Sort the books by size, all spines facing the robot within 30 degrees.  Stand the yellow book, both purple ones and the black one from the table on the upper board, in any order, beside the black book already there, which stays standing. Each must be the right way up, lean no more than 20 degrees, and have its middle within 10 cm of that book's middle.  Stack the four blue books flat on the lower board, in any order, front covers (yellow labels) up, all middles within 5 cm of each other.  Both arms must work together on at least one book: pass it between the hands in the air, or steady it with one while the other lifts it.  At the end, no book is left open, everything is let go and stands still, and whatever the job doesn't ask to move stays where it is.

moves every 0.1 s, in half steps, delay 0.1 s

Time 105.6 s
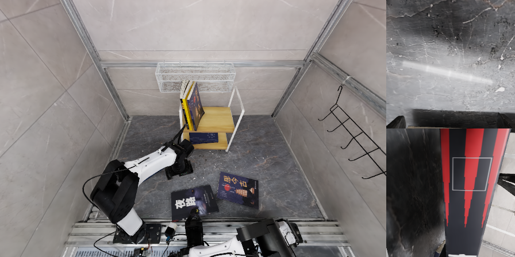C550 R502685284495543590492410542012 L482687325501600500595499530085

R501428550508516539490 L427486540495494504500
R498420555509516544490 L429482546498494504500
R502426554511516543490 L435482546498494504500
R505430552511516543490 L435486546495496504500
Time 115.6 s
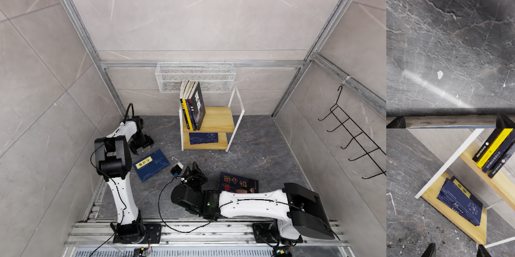C550 R499653323489526596573436525036 L425695366500600500579500561085

R513552436492482458507
R516558434492482455507
R517554441492484458500
R517562438492482455500
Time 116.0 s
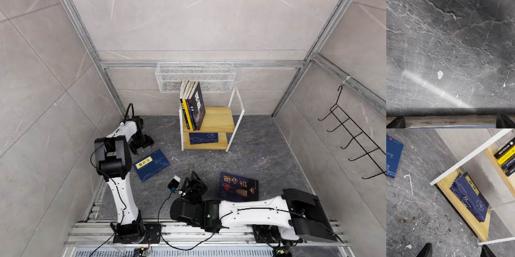C550 R498659313482531594560428535043 L425695366500600500579500561085

R519570437493482452500
R521570443494484454500
R520576438493484449500
R520578435493482449500
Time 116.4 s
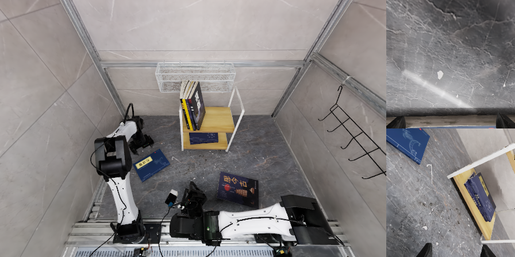C550 R497665303477537590546423543043 L425695366500600500579500561085

R521568443496484452500
R518564440494484454500
R517562438494482454500
R515554445497484457500
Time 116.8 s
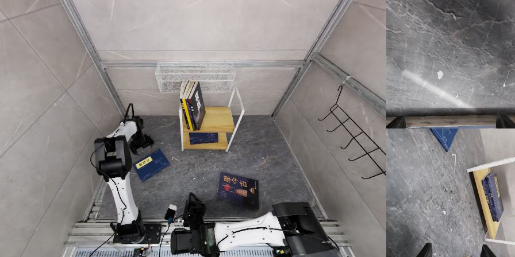C550 R497673295475543587530418549043 L425695366500600500579500561085

R517556444495484455500
R518552445498484456500
R517550448497484457500
R523538464500490464500
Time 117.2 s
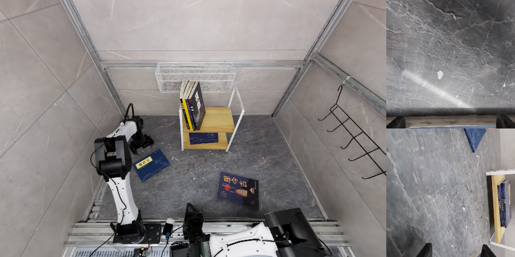C550 R496682284473551581512418556043 L425695366500600500579500561085

R525534473501492466500
R523530477502492468500
R521530475502492468500
R523528477504492469500
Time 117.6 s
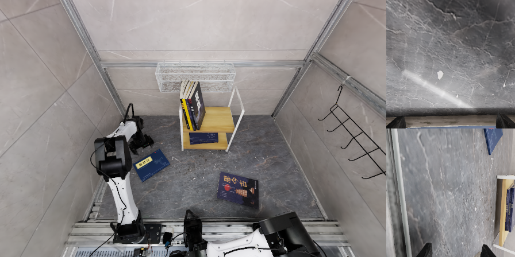C550 R495686279473556579503419558043 L425695366500600500579500561085

R522524483505492471500
R524520486506494472500
R523520487506494472500
R523518487506494472500
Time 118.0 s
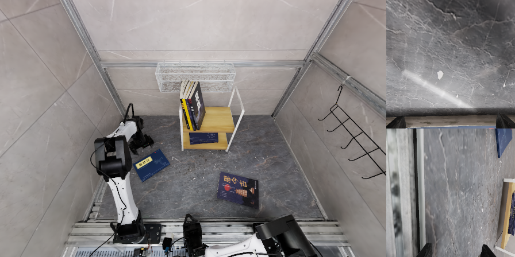C550 R495688275473558577497420560043 L425695366500600500579500561085

R523520487506494472500
R525516493506494472500
R524512499507496474500
R525508503507496477500
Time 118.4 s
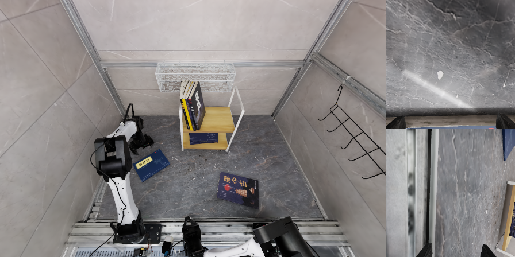C550 R495690273473560576494421560043 L425695366500600500579500561085

R525508503508498478500
R525508503508498478500
R525508503508498478500
R524506504508498481500
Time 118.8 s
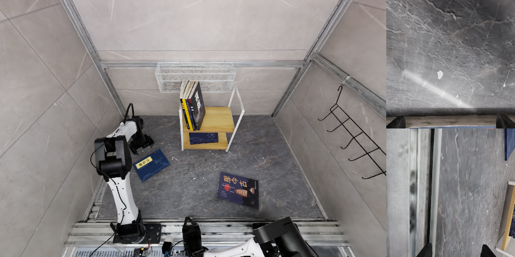C550 R495690273474560576492421560043 L425695366500600500579500561085

R521504504508498484500
R517500505506498488500
R511498504505500493500
R505498503
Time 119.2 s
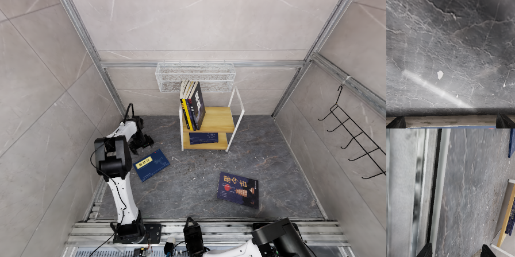C550 R498691273478560577486420559043 L425695366500600500579500561085

hold
R498496501
R497496502
R497496502
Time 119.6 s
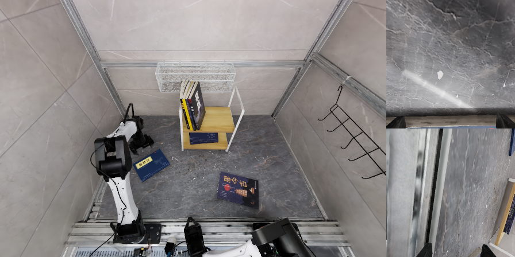C550 R498691273479560577484420558043 L425695366500600500579500561085

hold
hold
hold
hold
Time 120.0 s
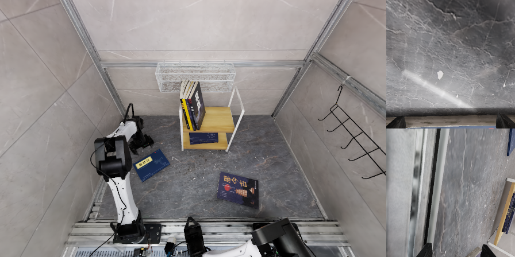C550 R498691274478559578484419557043 L425695366500600500579500561085

R497518502 L499518496
R495538504 L499538493500496500500
R494542512 L498542494
R496538524 L498534504
R498526532 L496518511
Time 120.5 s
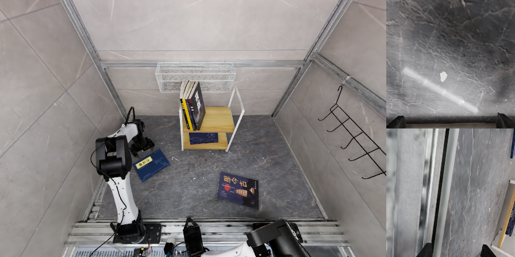C550 R497695273477559577485419557043 L425700364500600498579501562085

R494520538 L496506511
R495520539 L505502496
R496522537 L513504484
R499520524 L526502462500488500500
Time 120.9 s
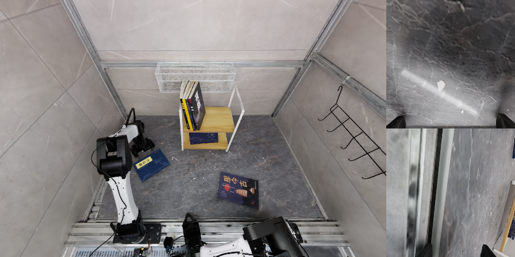C550 R496697278477559578487419557043 L425702364500600499578500562085

R500500500500500500500 L500500500500500500500
R500500500 L500500500
L493500513
L497500505
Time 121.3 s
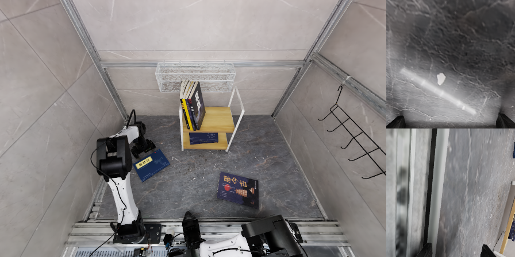C550 R495697280478559578487419557043 L426702363500600499578500563085

L495500504
L495500504
L497498505
L498500504
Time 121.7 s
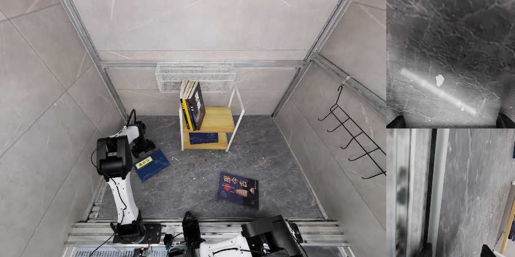C550 R495697280478559578487419557043 L426702363500600499578500562085

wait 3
L497496500501498502500
L497492500
L497488500
L497484500503498500500
L505486493
L510488487
L517488476503494500500
L521488468503490500500
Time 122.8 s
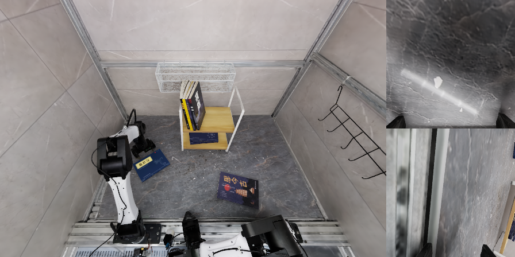C550 R495697280478559578487419557043 L426702364500600499579500562085

L523488461503484500500
L526488462503482500500
L529488459503480500500
L532488457502480499500
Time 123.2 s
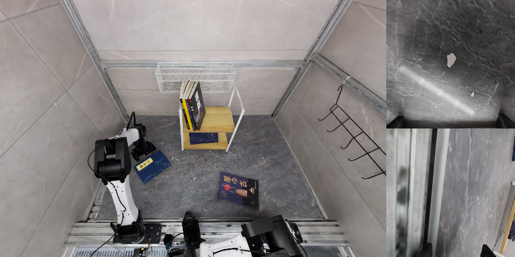C550 R495697280478559578487419557043 L428702359500600499575500566085

L536490456502480499500
L540490453502480499500
L544490452501482502500
L546490451500482500500
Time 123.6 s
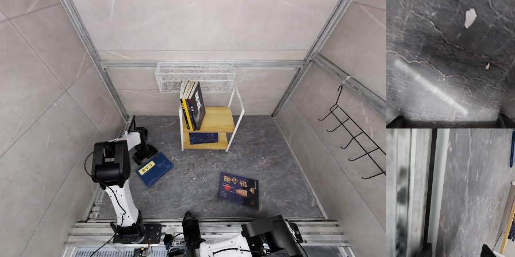C550 R495697280478559578487419557043 L432702352500600499569500572085

L548490452502482499500
L548490452502482499500
L547490453502486499500
L545490460503488500500
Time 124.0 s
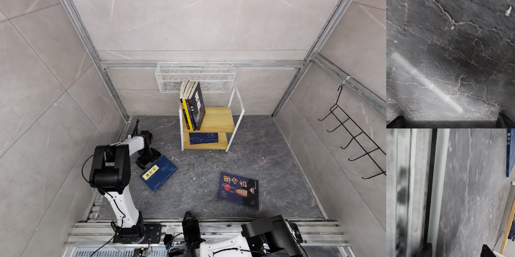C550 R495697280478559578487419557043 L438702347500600499565501576085

L538490465503490500500
L527490476503492500500
L524490479503494500500
L522490480503494500500
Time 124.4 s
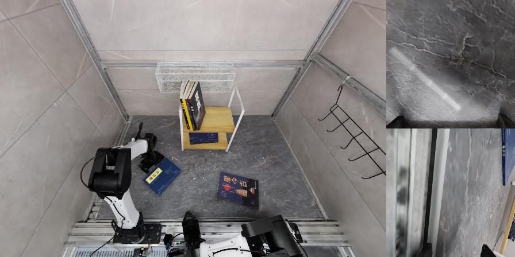C550 R495697280478559578487419557043 L443702342500600499562501578085

L523490477
L523490477
L521490478
L523492477
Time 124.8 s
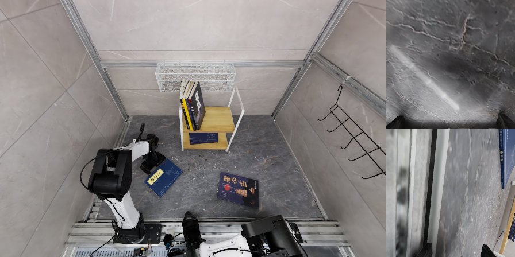C550 R495697280478559578487419557043 L446702340500600499561501579085

L519490480
L515490483
L510490487
L507490487
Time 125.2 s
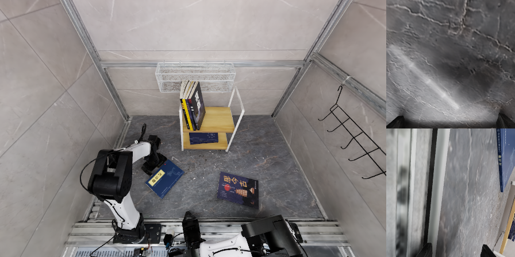C550 R495697280478559578487419557043 L447702339500600499561501579085

L507490487
L507490487
L505490491
L503492498
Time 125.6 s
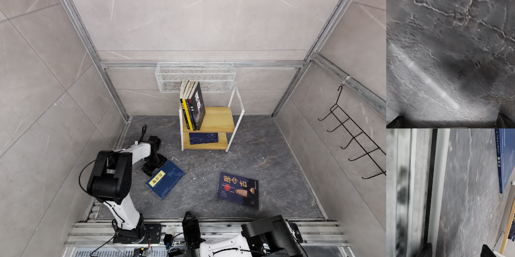C550 R495697280478559578487419557043 L448702337500600499561501579085

L500494500
hold
hold
hold
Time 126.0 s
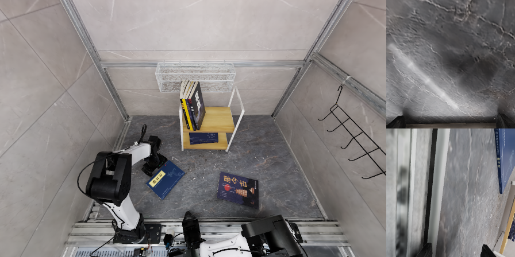C550 R495697280478559578487419557043 L448701337500600500560500580085

hold
R502506503500498497500 L515500490
R505514509501496494500 L531500481500502500500
R503512508501496494500 L545502470500504500500
R502508506 L551502468502506499500
R501508504 L555504467502508499500
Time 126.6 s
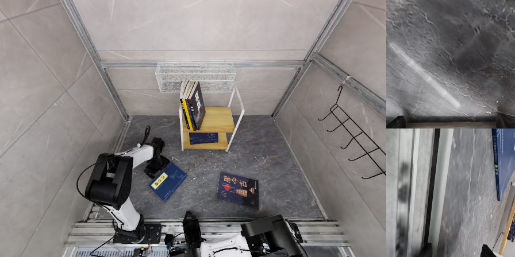C550 R496698280477558578486419557043 L453701333500600499563501578085

R502508503 L561502467502510499500
R502508503 L565502466502514499500
R502508503 L567502465502516499500
R502508503 L564502465502520499500
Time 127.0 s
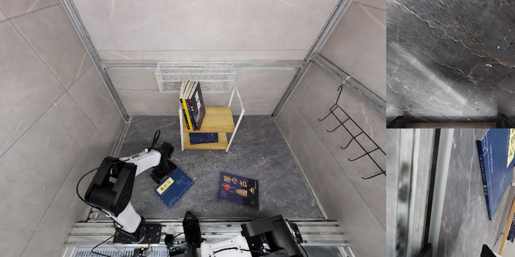C550 R496698280477558578485419556043 L463701327500600499569501572085

R502508503 L564502465502522499500
R502508503 L560504466502524499500
R502508503 L557504465502526499500
R502508503 L549502469502524499500
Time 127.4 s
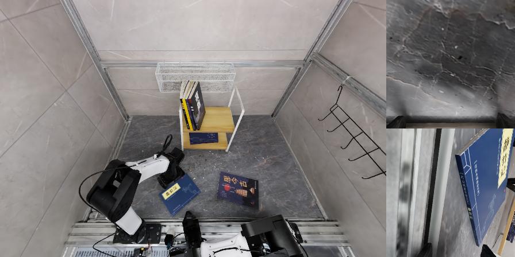C550 R496698280477558578485419556043 L474701320499600499579501562085

R502508503 L545502472502524499500
R502508503 L540502473502524499500
R502508503 L540502473502524499500
R502508503 L535502473502524499500
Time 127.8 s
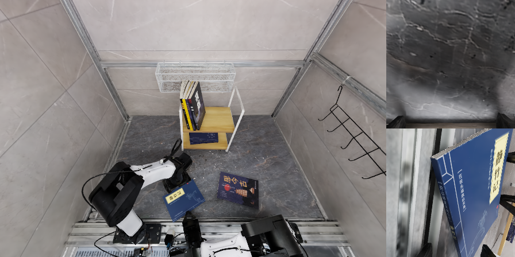C550 R496698280477558578484419556043 L481701314499600500586501551085

R502508503 L533502474502524499500
R502508503 L529504475502524499500
R502508503 L529504475502524499500
R502508503 L527506473500524497500
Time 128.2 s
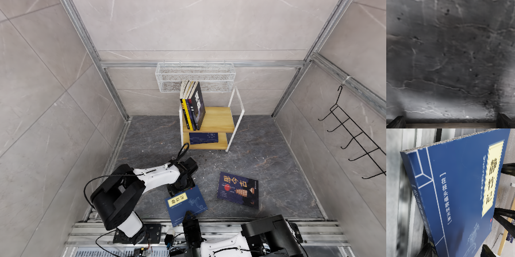C550 R496698280477558578484419556043 L486701310499600500591501540085

R502508503 L528510470499526498500
R502508503 L519510475497520500500
R504508505 L512510483497514500500
R502508503 L504508492496508501500
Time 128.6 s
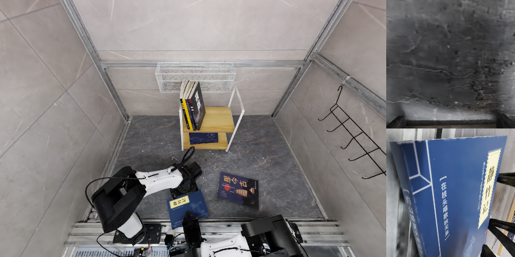C550 R496698280477558578484419556043 L489701307500600502595500531085

R502508503 L502508493496506501500
R504494502 L502508493496506501500
R504482499 L502508493496506501500
R504474499502502499500 L502508493496504501500
R503466498504502502500 L501508494
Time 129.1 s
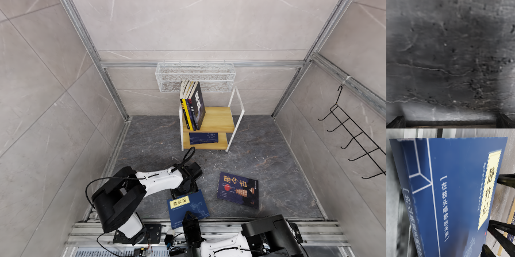C550 R496698280477559578484419556043 L490701307500600502595499530085

R500462497511502504500 L501508494
R498460497518502506500 L499506496
R494456499523502510500
R493452501529502510500
